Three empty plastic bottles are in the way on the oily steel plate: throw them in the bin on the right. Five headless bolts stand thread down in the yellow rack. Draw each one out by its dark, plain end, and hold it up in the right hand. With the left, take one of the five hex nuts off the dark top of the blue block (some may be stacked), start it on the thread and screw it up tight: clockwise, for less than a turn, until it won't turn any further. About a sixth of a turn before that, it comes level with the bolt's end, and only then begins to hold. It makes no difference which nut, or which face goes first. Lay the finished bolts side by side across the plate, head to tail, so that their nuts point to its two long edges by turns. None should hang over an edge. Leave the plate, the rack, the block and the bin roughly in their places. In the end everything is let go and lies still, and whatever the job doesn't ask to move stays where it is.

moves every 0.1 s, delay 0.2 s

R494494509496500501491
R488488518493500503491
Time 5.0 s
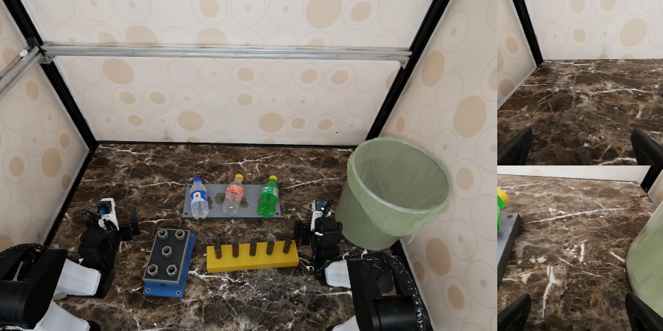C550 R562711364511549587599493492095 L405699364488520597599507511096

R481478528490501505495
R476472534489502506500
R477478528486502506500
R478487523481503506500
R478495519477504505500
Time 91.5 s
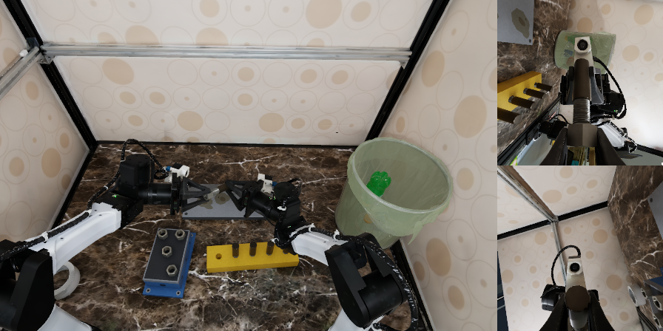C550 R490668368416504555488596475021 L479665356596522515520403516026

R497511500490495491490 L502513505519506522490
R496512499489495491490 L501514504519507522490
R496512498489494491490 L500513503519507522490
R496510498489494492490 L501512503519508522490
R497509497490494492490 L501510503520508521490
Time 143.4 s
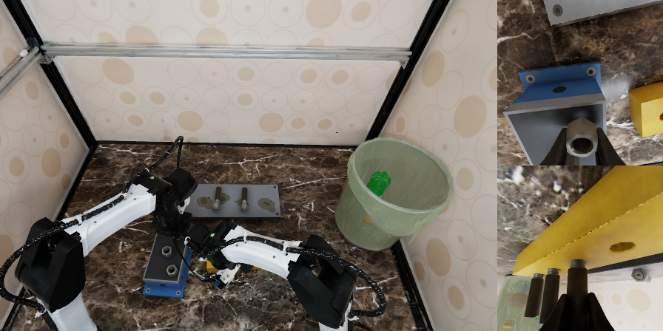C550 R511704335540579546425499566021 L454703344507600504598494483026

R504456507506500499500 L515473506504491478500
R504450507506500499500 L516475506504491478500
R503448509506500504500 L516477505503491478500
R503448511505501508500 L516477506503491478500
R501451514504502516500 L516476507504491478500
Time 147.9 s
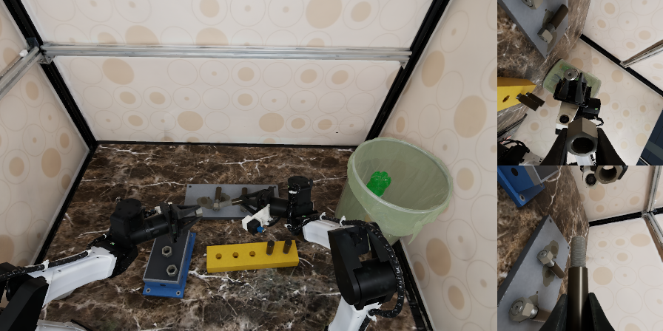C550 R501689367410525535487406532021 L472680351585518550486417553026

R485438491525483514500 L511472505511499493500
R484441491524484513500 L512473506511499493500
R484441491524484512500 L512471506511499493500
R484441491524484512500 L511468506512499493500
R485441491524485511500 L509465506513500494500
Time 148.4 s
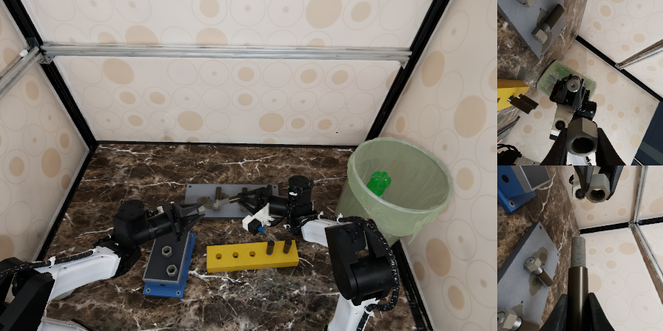C550 R499686367406516531491403524021 L473680353583515553481418553026

R487441492523486511500 L507465505513500494500
R489441493523487510500 L506464505513500494500
R490441494522488510500 L506464505514500494500
R490443494522489509500 L507464504514501495500
R491447494521490509500 L507465504513501495500
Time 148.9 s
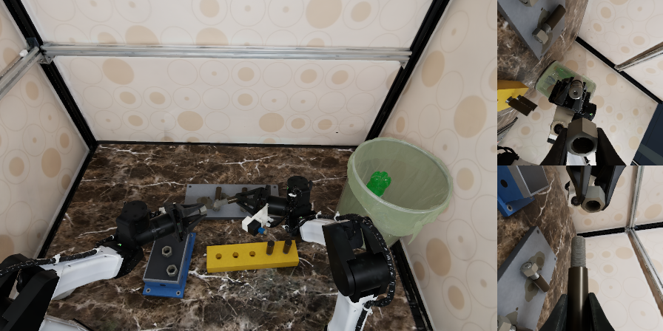C550 R497685366405513528493403522021 L474680353583515554480418554026

R493457492517491507500 L506467503512501495500
R496468492513494505500 L503473502510500496500
R499477494510496503500 L501482501507500497500
R501483497507499502500 L500489500505500498500
R501488500505501502500 L500492500503500499500
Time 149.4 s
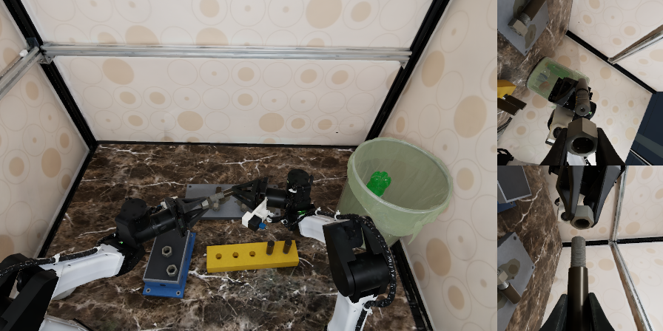C550 R495675366402504520497400509021 L476674354584508554477415547026

R501493502503502501500 L500495499
R501499504 L500498499
R501502504
R501503504
R501503504
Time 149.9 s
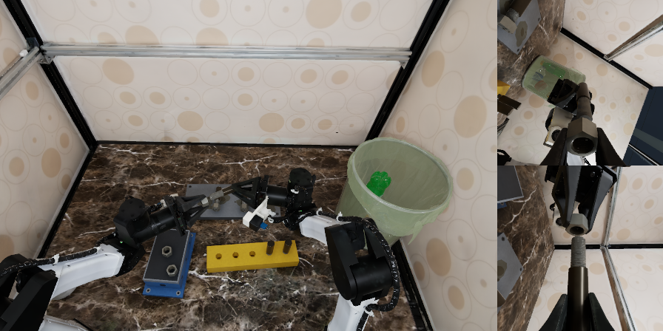C550 R494670364402501518499400502021 L476671354584505555476414544026

R501503503
R499503501499501499490 L500501500500500501490
R496503499
R494503496499499499490
R493502494499498500490 L500502500
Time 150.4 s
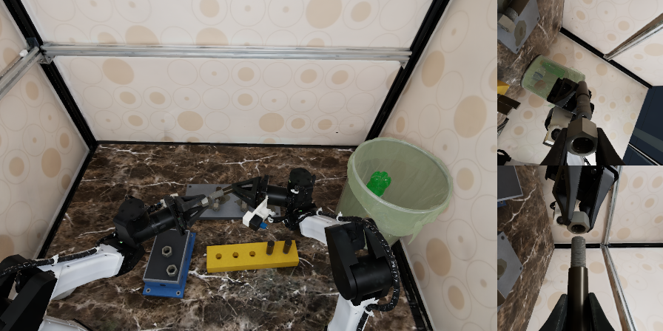C550 R495670365402501519499400502021 L476671354584504555476414544026

R492502493499497500490 L500502500
R493502493499497500490 L500502500
R492502494499497500490
R491502494500497500490
R491502495500497500490
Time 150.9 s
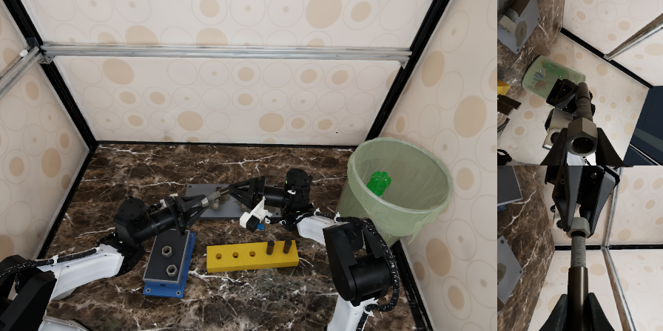C550 R492671364402501518499400502021 L476671354584505555476413544026

R492502496
R494502497 L501502499
R496502499 L501502499
R498502500 L501502499
R498502500 L501502499
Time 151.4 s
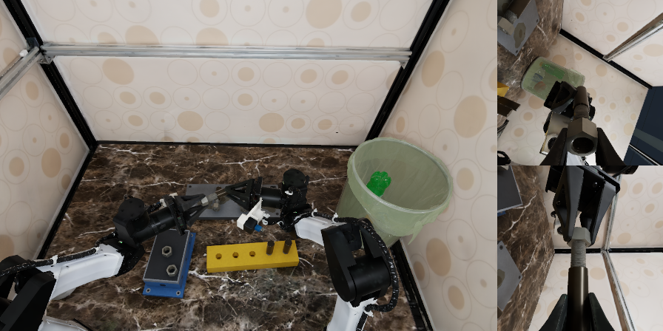C550 R490670362401501516499400502021 L476671355583505555476413543026

R498502500 L501502499
R498502500 L501502499
R498502500 L501502499
R498502500 L501502499
R498503500 L501502499
R498503500 L500503499
R498503500 L501503498
R499503499 L501503498
R499503499 L501503498
R499503499 L501503498
R499503499 L501503498
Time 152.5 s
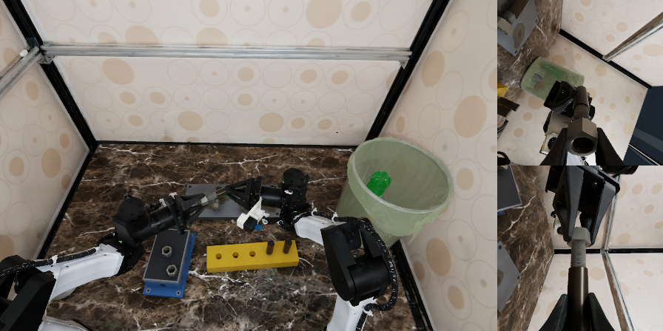C550 R490670362401501515499400502021 L476670355583504556476413543026

R499503499 L501503498
R499502499 L501502498
R499502499 L501502498
R500502499 L501502498
R500502499 L501502498
R500502499 L501502498
R500502499 L501502498
R500502499 L501502498
R500502499 L501502499
R500502499498500499490 L501502499503501502490
R500502499 L502502499506501504490
R500502499497500498490 L503502500512501507490
R500502499496500497490 L504502501517500510490
R500501499495500497490 L506501501522500513490
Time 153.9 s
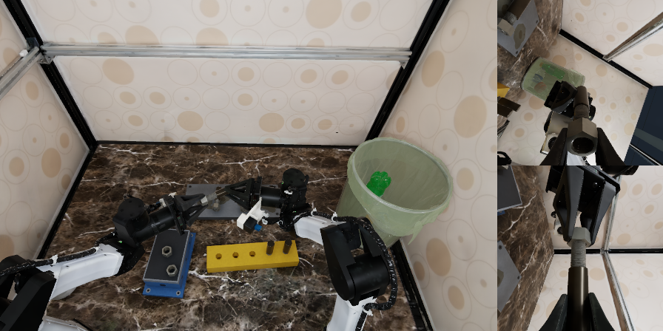C550 R490670362401501515499400502021 L476671355583505555476413543026

R499497498495499497490 L507498501526500514490
R499493498497499497490 L508494502529500515490
R498490497498498497490 L509491502531500515490
R498487496499498498490 L508488501532500514490
R498484495500498498490 L508485500533500514490
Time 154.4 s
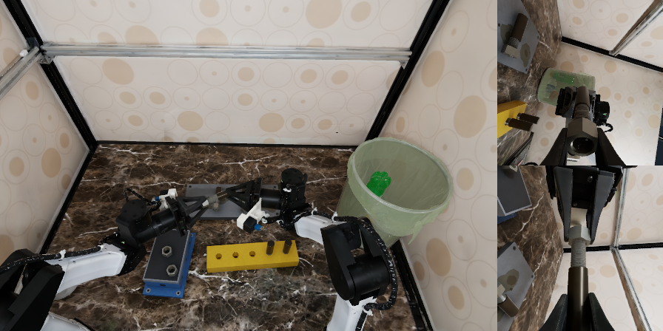C550 R490674363402506517496401511021 L476675356583506555490404526026

R499482495500498498490 L507483499533501513490
R499481495500498498490 L507482499533501513490
R498481495500498498490 L506482499534501513490
R499482495500498498490 L506483498534501513490
R499483495500498498490 L506484498534501514490
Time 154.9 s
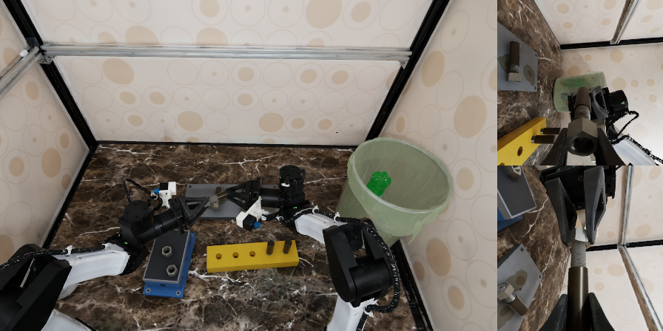C550 R490676364402511516492402518021 L476676357583505556509400496026

R499484494500498498490 L505485498533501514490
R499484494500498498490 L505485498533501514490
R499485494500498498490 L505485498533501514490
R499485495501498498490 L505486498533501515490
R499486495501498498490 L504486498533501515490
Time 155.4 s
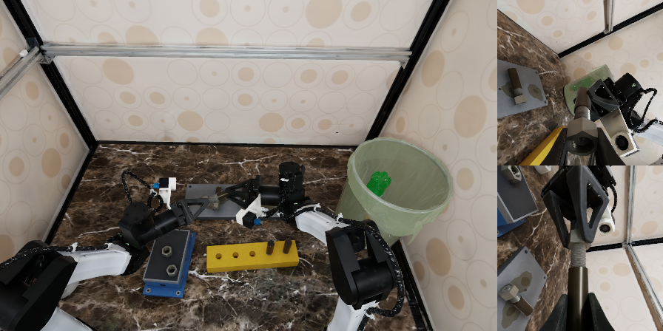C550 R490675364402515515489404524021 L477675357583501555526411462026

R499486495501498497490 L504487498534501515490
R499487495500499497490 L504487499534501515490
R499487495500499497490 L504487499534501515490
R499487495500499497490 L504487498533501515490
R499486495500499497490 L504486499533500515490
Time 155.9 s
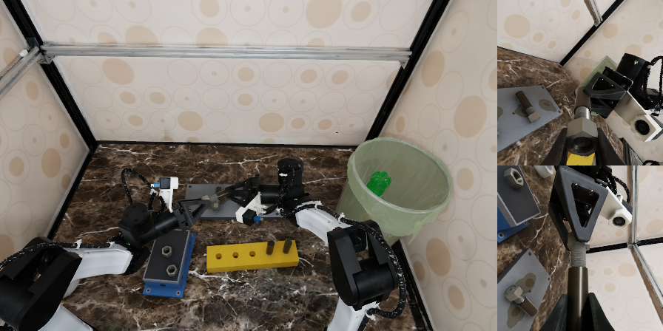C550 R490674363402517513487405528021 L477675357584498554538431439026

R499486495500499497490 L503486499533500515490
R499487496500499497490 L503487499533501515490
R499487496500499497490 L503487499533501515490
R499488496499499496490 L504487500533501515490
R499487496499499497490 L504487500533501515490
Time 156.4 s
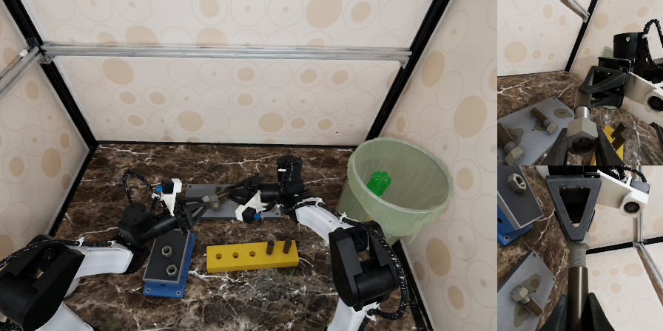C550 R490674363403521512484407534021 L477674357586497552547465419026

R500487496499499497490 L504486500533501515490
R500488497500499497490 L504487500532501515490
R501487498500499497490 L504486501532501514490
R501487499500500497490 L504486502532501514490
R502488499500500497490 L504486502531501514490
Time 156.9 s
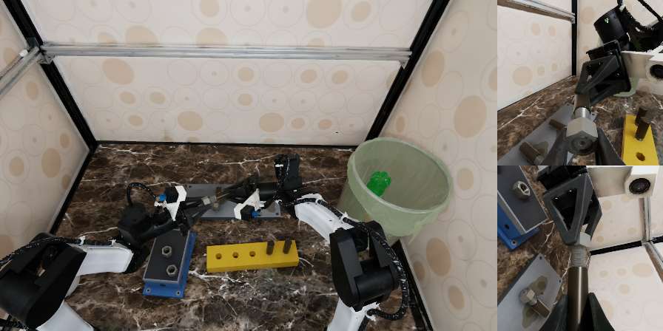C550 R490674362404526509480411540021 L477674356587496549549502413026

R502488500500500498490 L504487502531501515490
R502489500500500498490 L503487502531501515490
R503489501499500497490 L503487503531501515490
R503490501499500497490 L504488503530501515490
R503490501498500497490 L504488503530501515490
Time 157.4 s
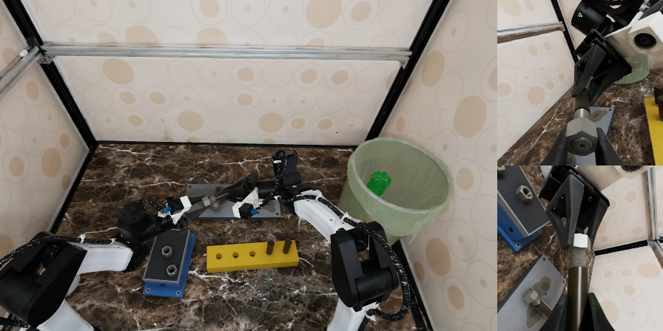C550 R489673362405529508477413543021 L477674356588496547545538419026

R503492500497500498490 L504490502529501515490
R503494500497499498490 L504491502528501515490
R502494501496499498490 L503491502528501515490
R502493501496499498490 L503490503528500515490
R502494501496499498490 L503491502528500515490
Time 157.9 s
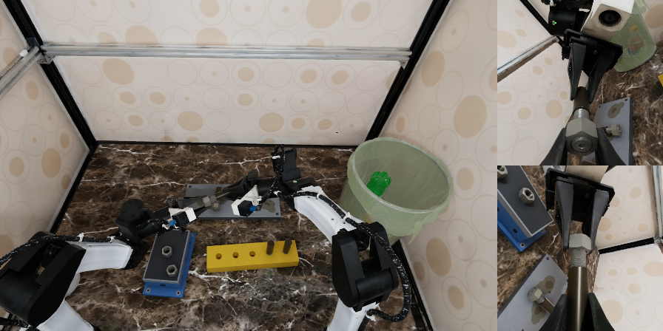C550 R489673362406533508474415546021 L477673356590496544535567435026

R502494500496499498490 L503491501528501515490
R502494500496499498490 L503491501527500516490
R502494500495499498490 L503491501527500516490
R502494500495499498490 L502491501528500516490
R502495500495499498490 L503492501528500516490
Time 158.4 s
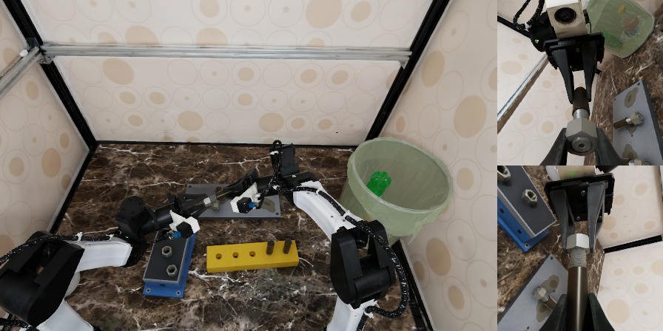C550 R490672362407537506471419551021 L477673356591498542520590462026

R500500500500500500490 L500500500500500500490
R500500500500500500490 L500500500500500500490
hold
hold
hold
